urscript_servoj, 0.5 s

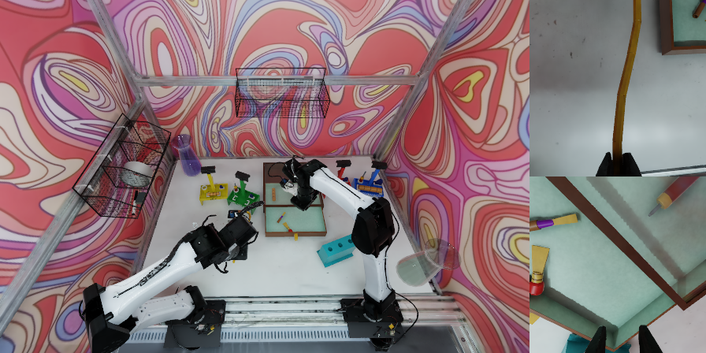R joints 34 120 109 -78 10 -13, 355 -101 123, 12 -12 -99, 71 -68 17, 24. L joints -54 60 56 -67 -17 -47, 165 159 166, 41 -7 -91, -5 -100 6, 6. Camera -122 58 885, 64 0 -77, -1 -100 -1
servoj([0.5980, 2.0865, 1.9035, -1.3663, 0.1727, -0.2271]) # right
rq_move(187) # right
servoj([-0.9405, 1.0512, 0.9798, -1.1683, -0.2944, -0.8225]) # left
rq_move(237) # left

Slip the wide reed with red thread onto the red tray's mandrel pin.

servoj([0.6849, 2.2578, 2.0340, -1.4885, 0.0447, 0.0726]) # right
rq_move(189) # right
rq_move(255) # left
